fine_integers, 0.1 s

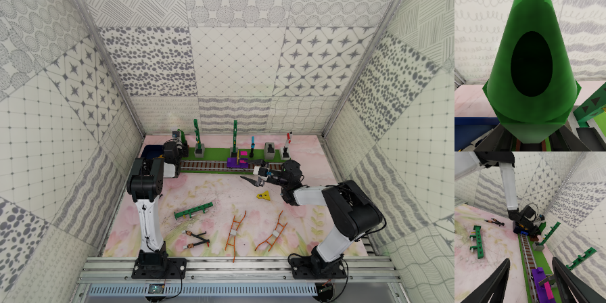R 330 -33 209, 31 95 0, 82 -27 50, 66. L 588 295 98, 97 -3 -25, -3 -100 0, 44. Camera -135 44 878, 64 0 -76, 0 -100 0
32952,-3273,20861,-12019,-14957,-18000,6593,58782,29511,9755,24658,-420,19157,4361

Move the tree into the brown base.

32952,-3273,20873,-12008,-14953,-18013,6648,59644,29445,9715,24427,-415,19276,0
